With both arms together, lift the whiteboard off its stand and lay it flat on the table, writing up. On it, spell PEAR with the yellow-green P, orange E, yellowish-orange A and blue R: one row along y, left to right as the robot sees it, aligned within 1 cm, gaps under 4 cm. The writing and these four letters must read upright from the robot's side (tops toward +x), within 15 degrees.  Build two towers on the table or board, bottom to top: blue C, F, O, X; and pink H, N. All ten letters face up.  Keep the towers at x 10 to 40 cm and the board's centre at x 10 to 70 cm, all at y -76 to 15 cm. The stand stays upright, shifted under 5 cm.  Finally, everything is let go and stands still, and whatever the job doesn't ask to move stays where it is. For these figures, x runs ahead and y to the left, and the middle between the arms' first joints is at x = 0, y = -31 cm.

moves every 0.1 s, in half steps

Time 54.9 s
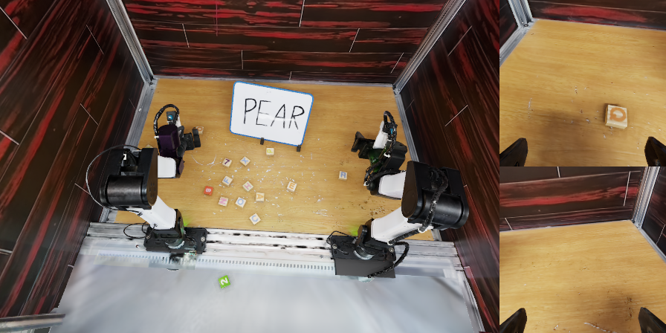C563 R609694378510528595599506487094 L436703387492546588599497511094

R494504492494500502500
R487508485490500506500
R474514467477500511500
R464518454465500518500
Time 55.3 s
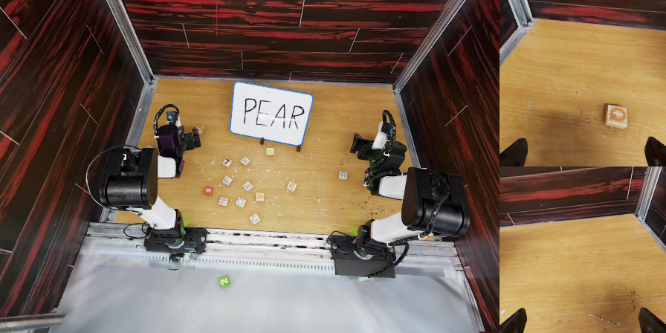C563 R606694376508533594599508488094 L436703387492546588599497511094

R457532440451502520500
R457548434439506521500
R458558430429508520461
R460560424423510516461
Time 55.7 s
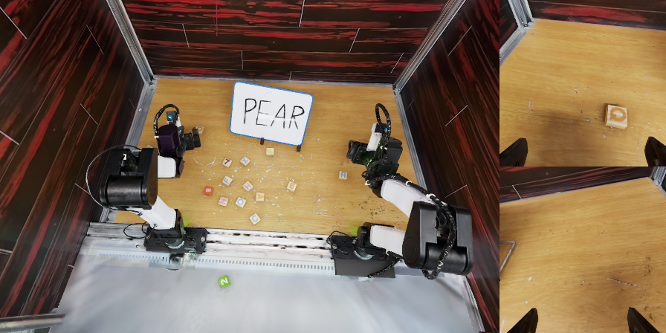C563 R598697368503555583598514487065 L436703387492546588599497511094

R462560416420512508480
R459560410420512502500
R463560406424514496500
R469560407429514490500
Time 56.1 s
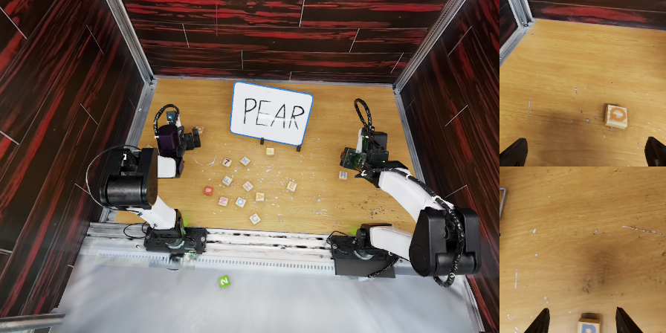C563 R589704358503580559598510482056 L436703387492546588599497511094

R484562421443514489500
R495558438457514488500
R506540464476514491500
R509524482488510493500
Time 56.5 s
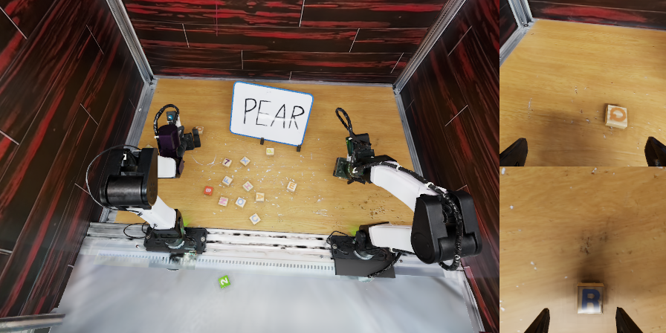C563 R586712350508591541597502477056 L436703387492546588599497511094

R510510492496508494500
R508506494498504496500
R508506494
R506506494
R506506494
R506506494
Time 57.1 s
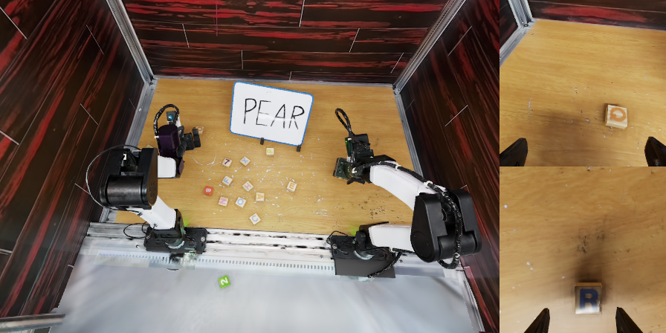C563 R587713350509591540597501476056 L436703387492546588599497511094

R506504496
R504504496
R504502498
hold
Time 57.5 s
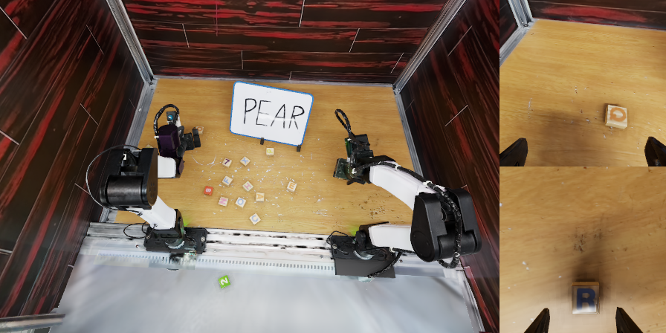C563 R587713349510591540597500475056 L436703387492546588599497511094

hold
hold
R502516500500502500500
R504530502
R504538504
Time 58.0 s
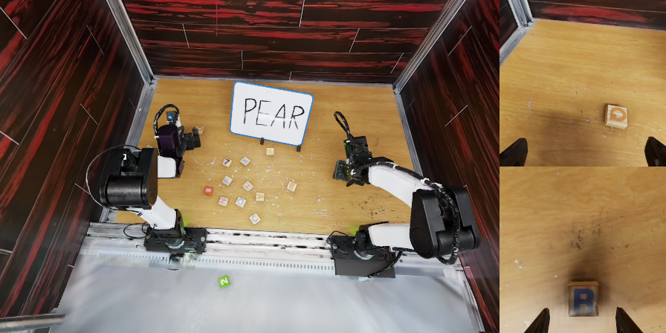C563 R588717348511592537597499475056 L436703387492546588599497511094

R502534510502502500500
R501520516506502500500
R501514518508502502500
R501504516508502502500
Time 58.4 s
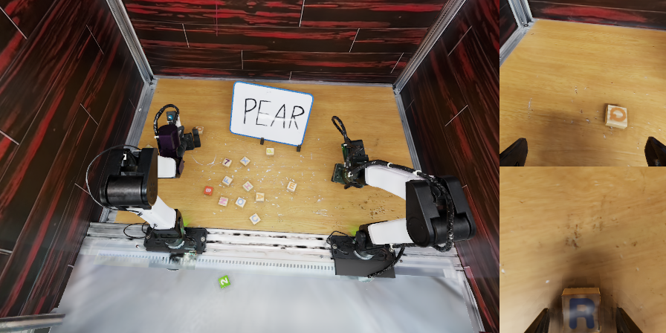C563 R588722348511592537597498475056 L436703387492546588599497511094

R499500512506502502500
R500496510
R500496508
R500498506
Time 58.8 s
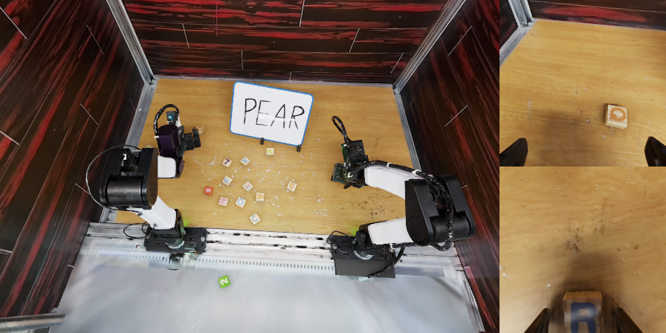C563 R588722349511592538597499474056 L436703387492546588599497511094

R500498506
R500498506
R500498504
hold
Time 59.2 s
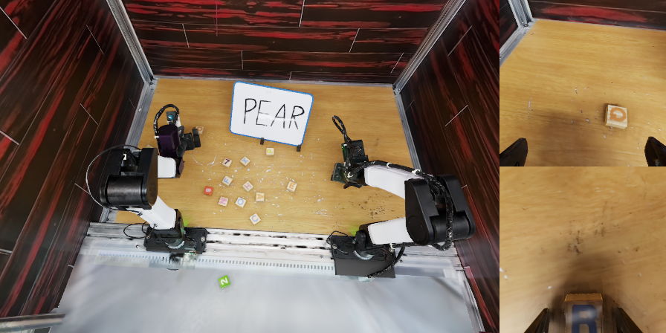C563 R588722349511592539597499474056 L436703387492546588599497511094

hold
R500498502502500500460
R500498502502500500460
R500498502500500500464
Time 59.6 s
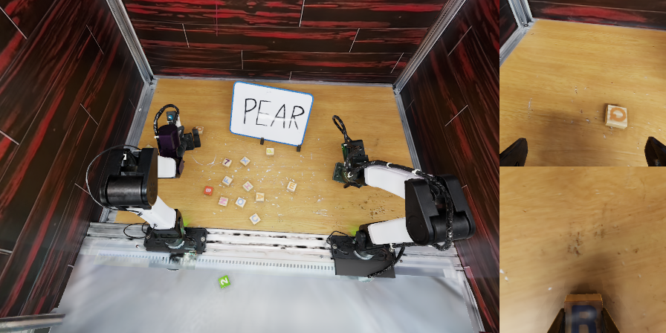C563 R588722350511591539597500474028 L436703387492546588599497511094

R500500500500500500472
R500500500500498500472
R500500500500498500472
R500484500
R500468498
R501434518500496500490
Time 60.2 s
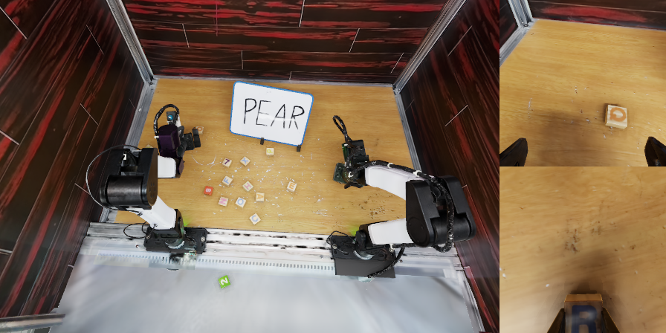C563 R588720349511592538596499473028 L436703387492546588599497511094

R502404544502492500490
R507420592502482500490
R510458618496472500490
R510506624490466500490
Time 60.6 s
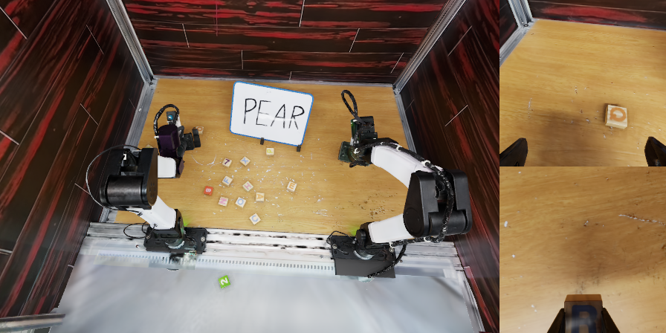C563 R591709366511590542597499477028 L436703387492546588599497511094

R504526622490460500490
R497532598498464502490
R492534584506468502490
R489532551506476504490
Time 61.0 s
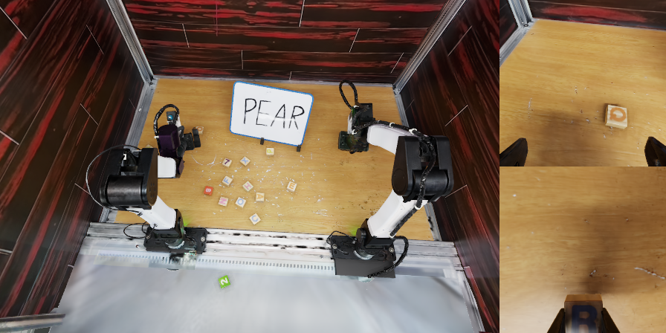C563 R593716380507592538599497489028 L436703387492546588599497511094

R486526533506484504490
R487514525506488504490
R489508521508492504490
R489512513504492504490
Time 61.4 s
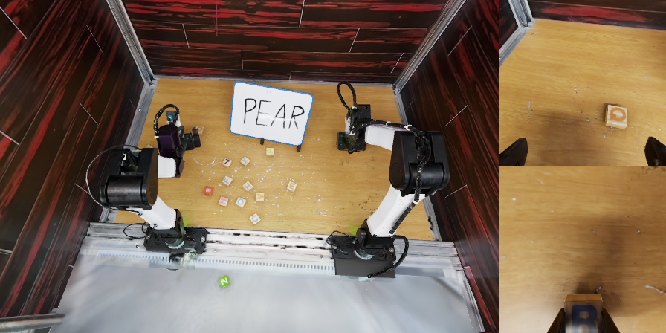C563 R593719382506591540600497493028 L436703387492546588599497511094

R488514509502494504490
R490516502500494504490
R490516499498494504490
R490512497498494504490
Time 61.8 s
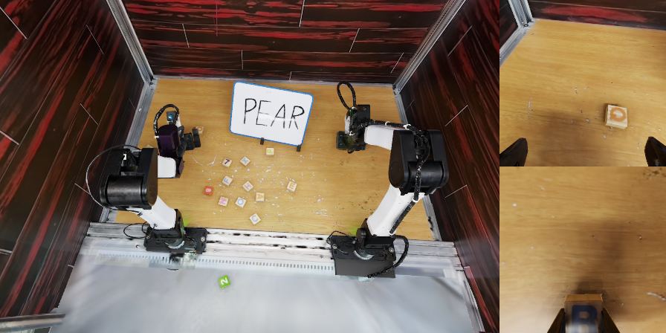C563 R593719384506591541600497493028 L436703387492546588599497511094

R490512497498494504490
R490512497498494504490
R490512497498494504490
R492510496498496502490
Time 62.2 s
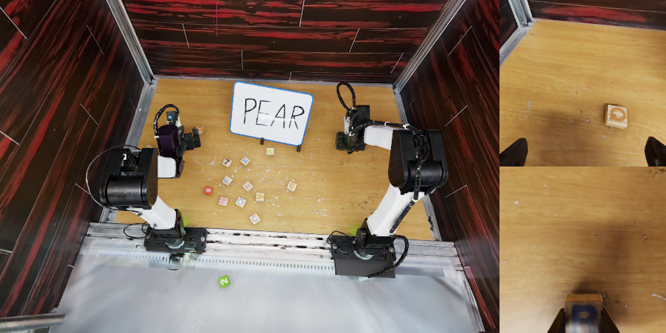C563 R592720383504591541600498494028 L436703387492546588599497511094

R494506496
R496502500
hold
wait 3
R500500500500500500522
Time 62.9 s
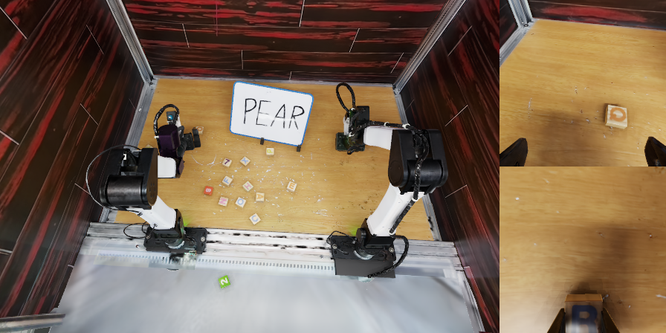C563 R592721383503591541600499495029 L436703387492546588599497511094

R500498500500500500522
R500498500500500500519
hold
hold
hold
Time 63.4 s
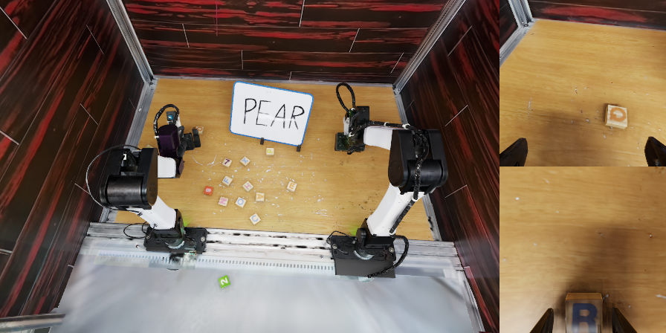C563 R592721383503591541600499495049 L436703387492546588599497511094

R500482500500500500515 L510492507502506496467
R500466500500500500515 L523486515502512494467
R492418504512498507508 L554464537505532484483
R485370513527496515500 L581442558509550474500
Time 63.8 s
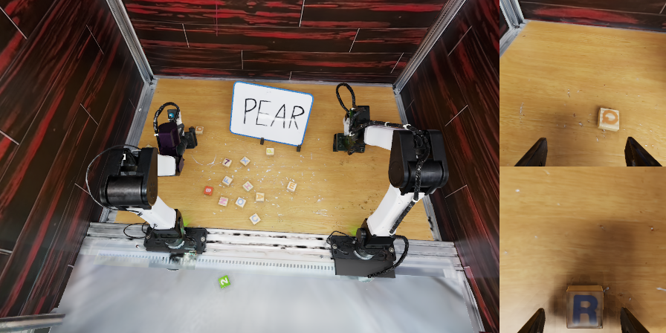C563 R591718382502592540600500495063 L439700390500545589600493504061

R453332530556490533500 L604428571512570465500
R428324540576484546500 L618432568510584459500
R412356538579476552500 L617444556506588460500
R404382539577472554500 L616448546504590462500
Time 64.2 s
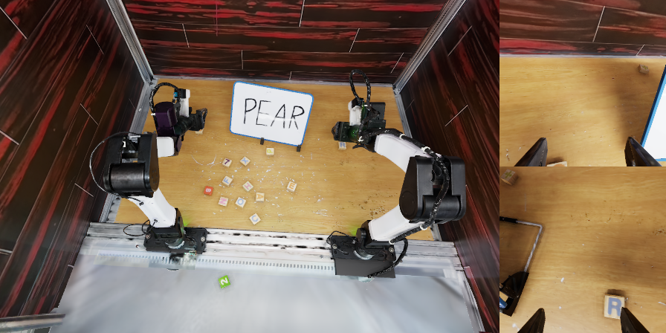C563 R583697385482572567598519506063 L454689404539535585592477467061

R406396547571472549500 L610448535504584466500
R408392547568472543500 L602448529506578468500
R416386544564474537500 L585454520505566472500
R424392540558476531500 L577460514501556476500
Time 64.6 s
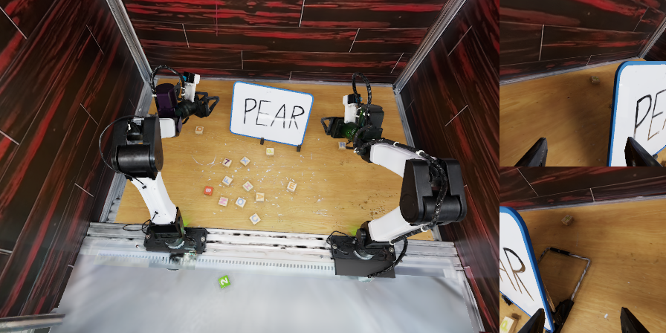C563 R570687390461547579591533526063 L467682412570524568571468438061

R437414531545480526500 L563468509499546482500
R447434525535482520500 L554472505499538486500
R461448516527488515500 L544484500498528490500
R472456509521490511500 L534492496496522492500
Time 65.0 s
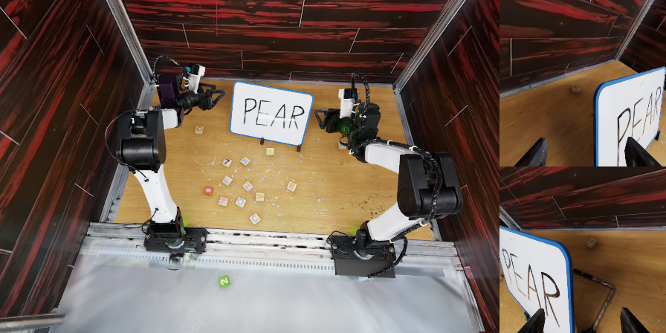C563 R563680394451532581586536538063 L473677415580518556559466427061

R482464507516494509500 L524498495494514494500
R488472505512496507500 L516500495494510494500
R492480502508498506500 L514502495496508496500
R494484502506498504500 L512502497496506496500
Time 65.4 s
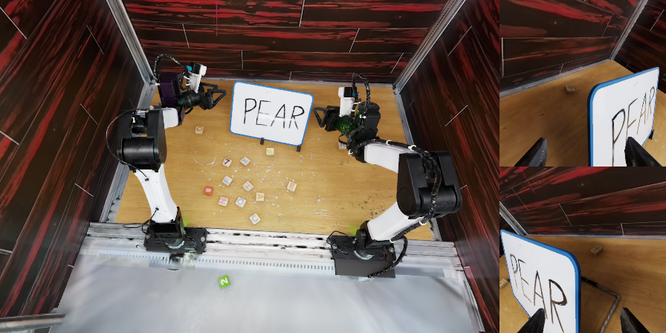C563 R562678395449528582584536540063 L474677414582518554557465426061

R494484500504498504500 L512504497496506498500
R494486500504498504500 L512504497498506498500
R494486500 L510502498498506498500
R496488500 L506500498
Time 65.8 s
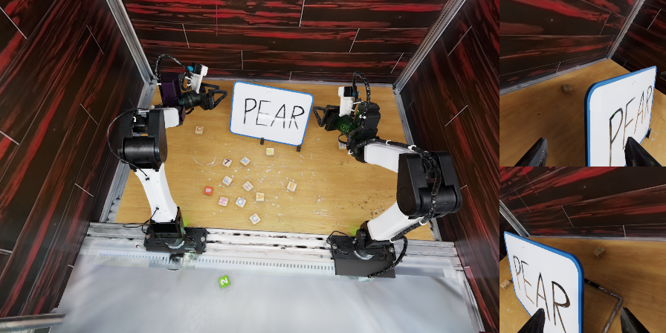C563 R562677395448526582584536541063 L476677414584518552555463425061

R498492500
R500494500
R500496500
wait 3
R492500506500500500495 L510502503500500500495
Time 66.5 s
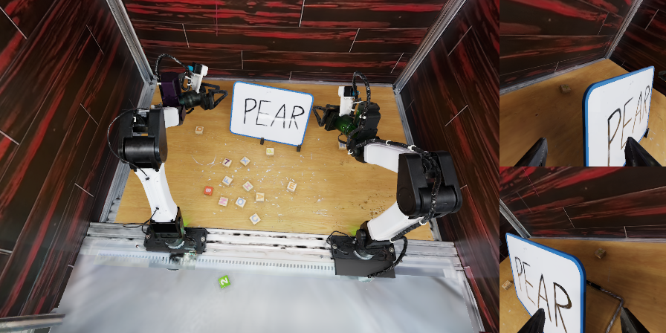C563 R561677395448525582583537542063 L476677414584518551554463424060

R483502513500500500495 L522506507498500500495
R467506528498502502500 L545510512
R458510544496502502500 L561514517496498498500
R461510554 L559514525
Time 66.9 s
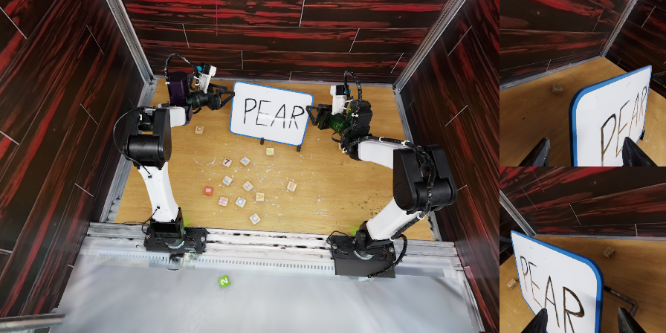C563 R554678397445526579581538544059 L484679414586518548551460424057

R471510556498506500500 L550510532500494500500
R484508549500508500500 L532502534504492500500
R490508543500508500500 L522498533506490500500
R496506534500508500500 L513498527506492500500
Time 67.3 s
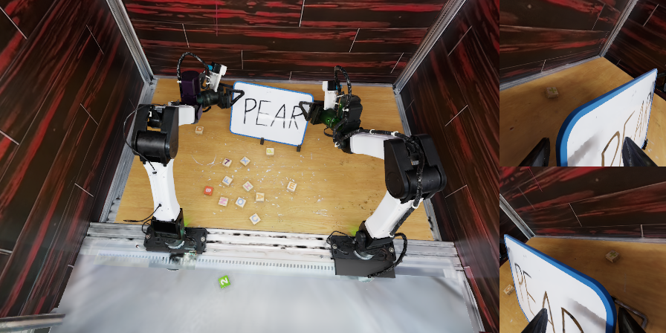C563 R550680402445527579581539543059 L491681417586519547550459424057

R499502528502508500500 L509498522504492500500
R503500520502506500500 L503496516504492500500
R505500516502506498500 L497494512504494500500
R505500516502506498495 L497494510506494502495
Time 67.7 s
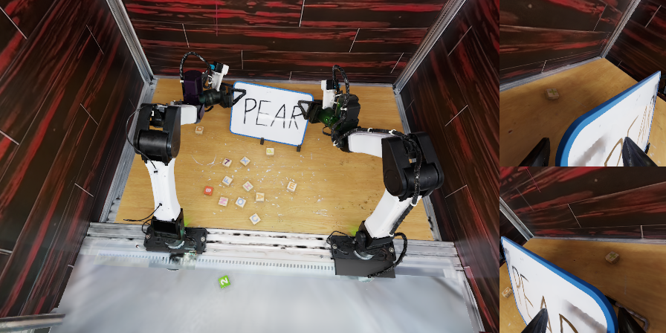C563 R549680404446527580582539543059 L493681418586519548551458425057

R505500516502506498495 L497494510506494502495
R505500514500504498490 L497496510506494502490
R505500512500504500490 L496496508504496500490
R504502506500502500490 L498496506504498500490
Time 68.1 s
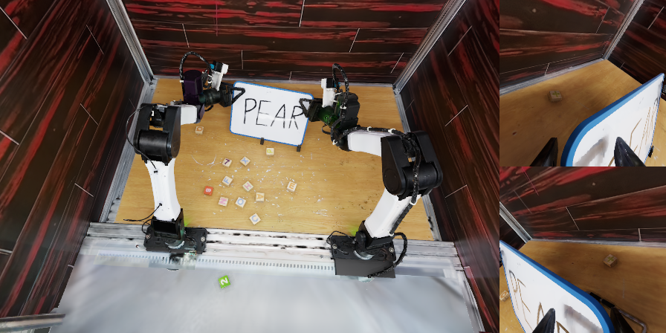C563 R550680406447526581582538542045 L492681420585518550553460425043

R502504502498502500490 L498498502502498500490
R502504502498500500490 L500500502502500500490
R502502500500500500490 L500502500500500500490
R502502500500500500490 L500502500500500500490
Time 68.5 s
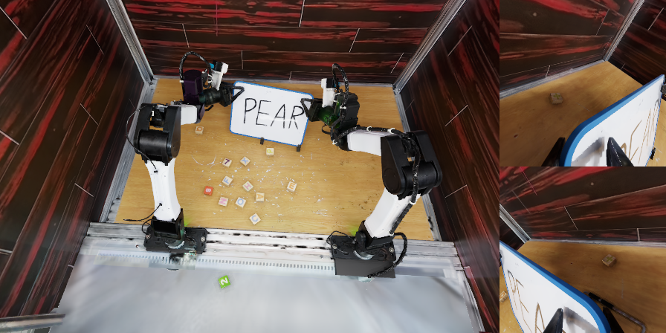C563 R550680406447526581583538541033 L492680420585517550553461425031

R500502498500500500490 L498504500498500500490
R500502500500500500495 L500504500498500500495
R500502500500502500495 L500504500500500502490
R500502500500502500495 L500504500500500502495
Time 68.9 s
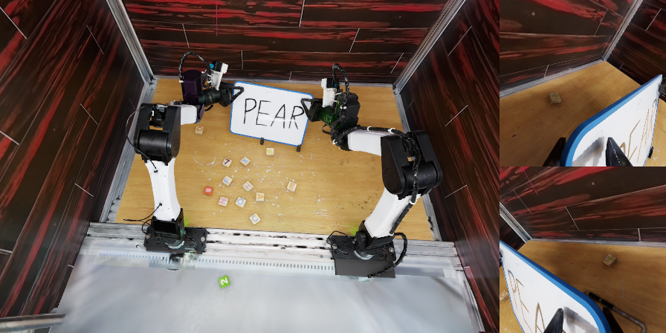C563 R550680406447526581582539542033 L492680420585517550552460424030

R502502500500502500505 L500504500500500502495
R502494502 L502496502500498502495
R502488504 L502490504500498502505
R504468510 L502470510
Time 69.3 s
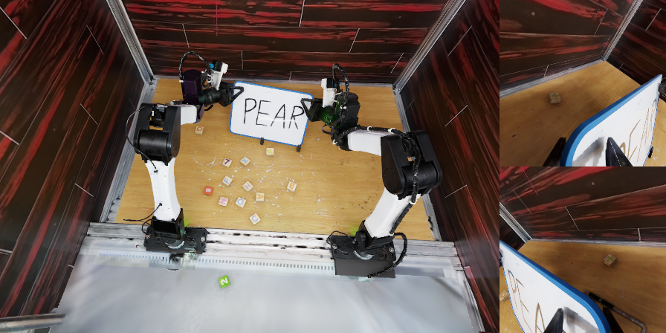C563 R550680406447526580582539542033 L492680420585517549552460424030

R505448518 L505452516
R509420524 L509424522
R513398525500500498500 L513400523
R540406500494500498500 L538410496494496500500
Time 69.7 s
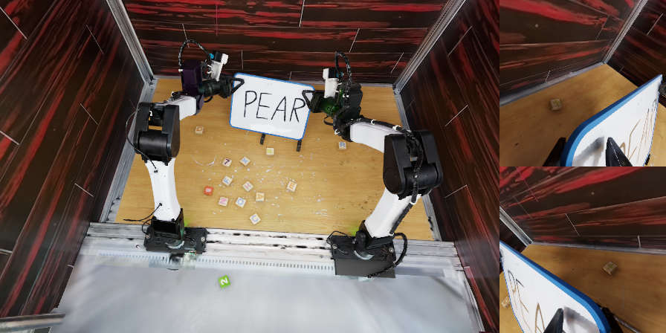C563 R551672410446528580582540541033 L493673424585519549552458426030

R565420471488498499500 L562424465488496501500
R581448444480494501500 L581452436482494503500
R585462436480492501500 L584466424480492503500
R577482432478492501500 L578484418478490503500
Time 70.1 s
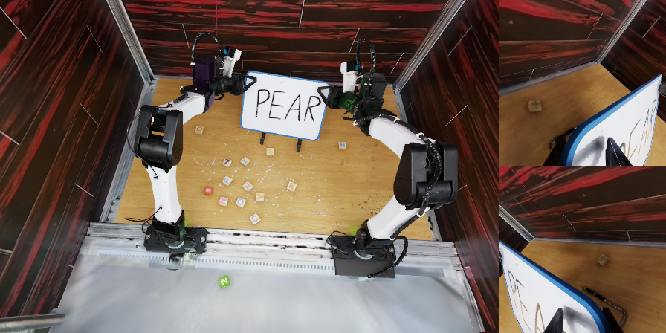C563 R563666404445535576581544538033 L505667417584524549554452431030

R573496428476492501500 L574498416478490503500
R573506428476492501500 L574508416476492503500
R572514426476492501500 L576514416476492503500
R570522426476492501500 L574520416476492503500
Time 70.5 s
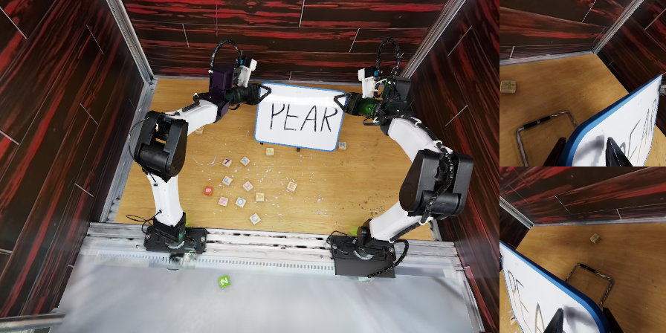C563 R576669396442544568579550535033 L518671406582532548557444440030

R568526426474492501500 L570526414476492503500
R564530427474492501500 L568530417476492501500
R563532429476492499500 L566530419476492501500
R561534433476492499500 L564532421476492501500
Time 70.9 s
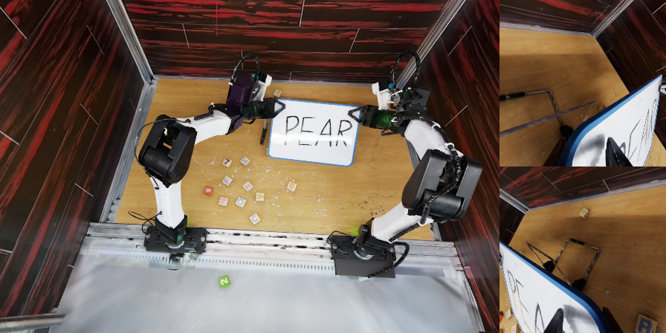C563 R589676386440552560578556529033 L530678394580540545559437450030

R559536439476490501500 L562534423476490501500
R557546441474488501500 L560542425476488503500
R555552441474488501500 L560548425474490501500
R555558437472490501500 L562554425472492501500
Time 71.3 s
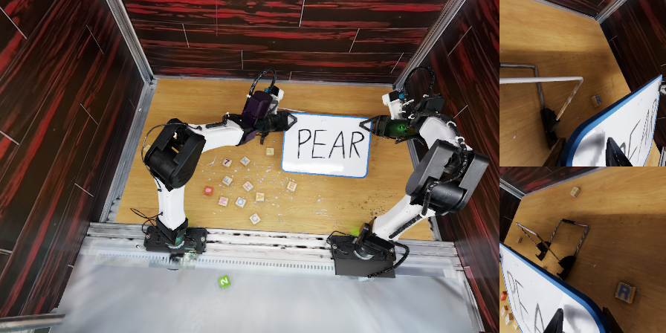C563 R599684379436557552575560526033 L540685384577546544563433460030

R557564435470492500500 L562562427472492499500
R557568435468492500500 L562568427470492500500
R555568437468490500500 L562568427470492500500
R551566441470490500500 L559566431472492499500
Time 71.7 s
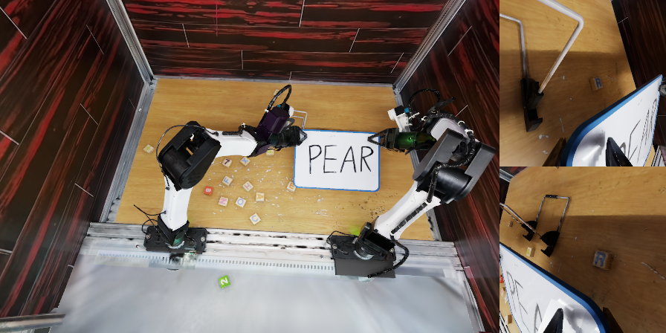C563 R609696371434563541573565520033 L549696374575554539565430472030

R547562444470492500500 L557562437474492499500
R540558452474492499500 L549558445476494499500
R534556458476492501500 L544554454480494499500
R526552469480494501500 L536550464482496499500
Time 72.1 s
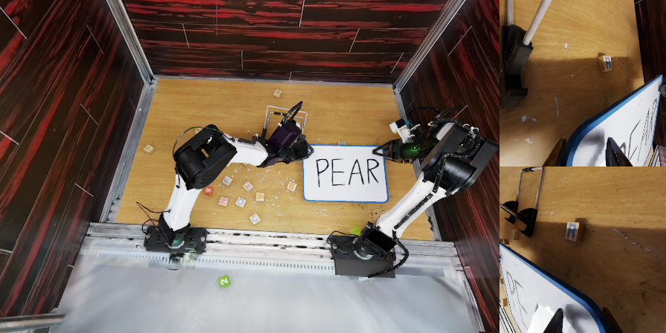C563 R616707365432567530573567514033 L556708366573559534567427484030

R521548475482494501500 L529546471484496499500
R513540481486494499500 L523538479488496499500
R509534486488496501500 L517534483490498499500
R505528490490496500500 L511526489492498498500
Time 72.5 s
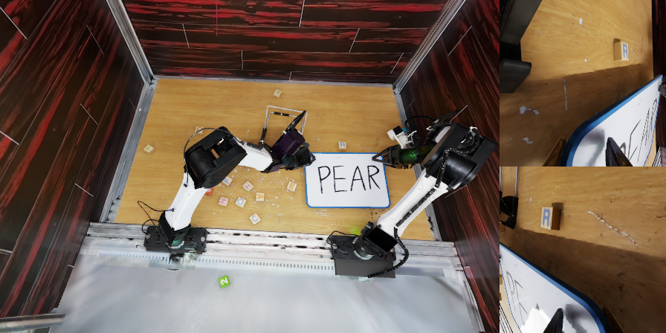C563 R618715363432569525572568510033 L559716363572562531567427490030

R504522492492498500500 L508522492494498498500
R500514492494498500500 L506512494
R500508494 L506506496
R500504494 L506502496
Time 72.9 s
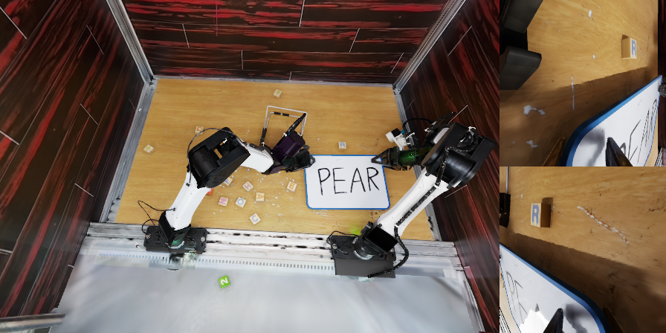C563 R618718363431569523572569509033 L559719363572562531567426491030

R500502494 L504502496
R500500494 L504500496
R498500494 L504500496
R498500494 L504500496
R500500494 L504500496
R498500494 L504500496
R498500496 L504500496
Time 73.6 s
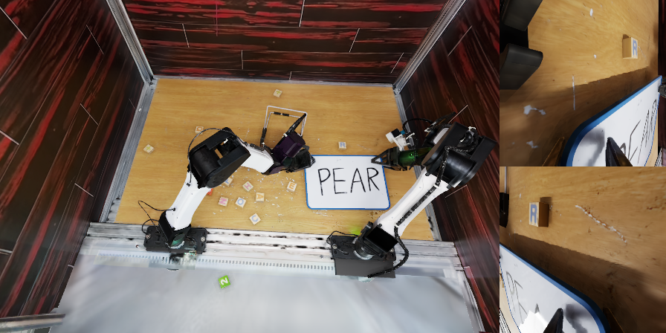C563 R619718363432569523572569508033 L559719363572562531567426492030

R498500496 L504498498
R498498496
R498498496
R496498498
R496498498
R496498498
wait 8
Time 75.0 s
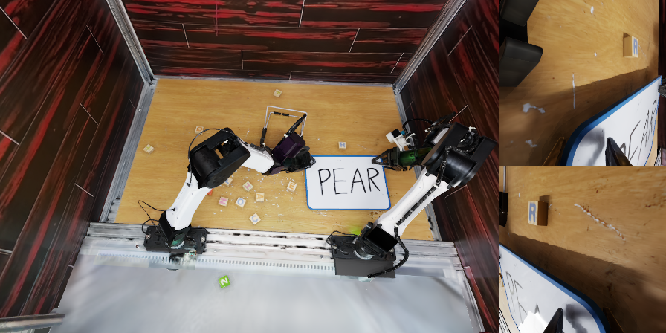C563 R619718363432570523572568508033 L559719362572562530567426492030

R496496498498498500514 L502494500500500500514
R496494498500498498509 L502490500500500502509
R498490500500502496512 L496488502500500502512
R506492502500506492505 L486492503498500504505
